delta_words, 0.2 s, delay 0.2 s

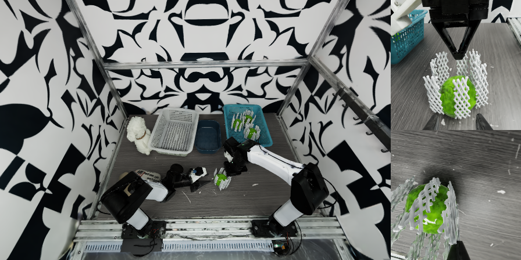R 181 812 361, -12 99 -2, 97 12 21, 2. L 57 807 337, 94 26 23, 22 5 -97, 33. Camera 907, 0 78 63, 100 0 0

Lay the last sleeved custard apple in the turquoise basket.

R right 2 down 6 near 3 tipright 4 close 2 L left 25 down 18 near 14 tipnear 5 cw 1 tipleft 8 open 1
